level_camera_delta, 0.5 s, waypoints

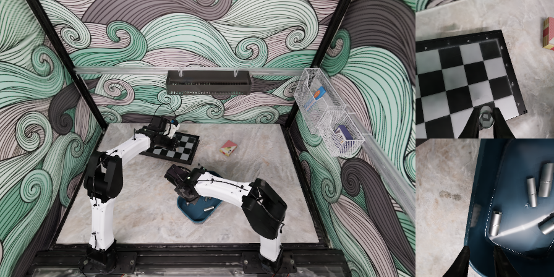R -81 814 380, -14 94 32, 83 28 -48, 30. L -159 801 643, 40 79 46, 87 -16 -47, 16. Camera 909, 0 76 65, 100 -1 0

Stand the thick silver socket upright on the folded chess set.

R501536485487514500501 L496498531519486510484
